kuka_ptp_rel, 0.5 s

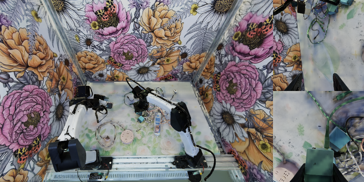R joints 42 129 113 -65 -9 22, 338 29 87, 2 22 -98, 34 -92 -20, 41. L joints 8 77 67 -48 35 108, 336 254 221, 52 -51 -69, -73 16 -66, 53. Camera -127 57 887, 64 -2 -76, -1 -100 1

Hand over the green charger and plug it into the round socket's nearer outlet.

R: PTP_REL {A1 -9.07, A2 -7.36, A3 -14.59, A4 4.43, A5 -24.83, A6 -29.27}
R: GRIP(0.0)
L: PTP_REL {A1 -17.50, A2 -0.77, A3 3.63, A4 -7.26, A5 -1.63, A6 1.56}
L: GRIP(51.7)
